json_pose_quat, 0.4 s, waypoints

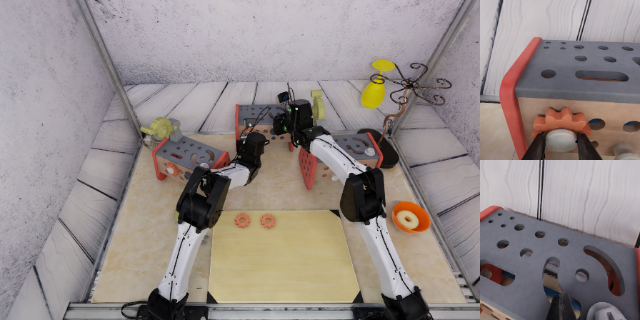R 666 -29 170, 85 35 -41, 38 -93 0, 0. L 618 85 124, 97 7 -22, 7 -100 1, 26. Camera -125 94 848, 65 2 -76, 1 -100 -2
{"right": {"position": [0.666, -0.029, 0.170], "rotation": [0.106, -0.823, -0.162, -0.534], "gripper": 0.000}, "left": {"position": [0.618, 0.085, 0.124], "rotation": [0.017, -0.782, -0.031, -0.623], "gripper": 0.026}}

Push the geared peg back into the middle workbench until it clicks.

{"right": {"position": [0.673, -0.028, 0.156], "rotation": [0.103, -0.821, -0.159, -0.539]}, "left": {"position": [0.619, 0.087, 0.125], "rotation": [0.007, -0.788, -0.016, -0.615], "gripper": 0.009}}
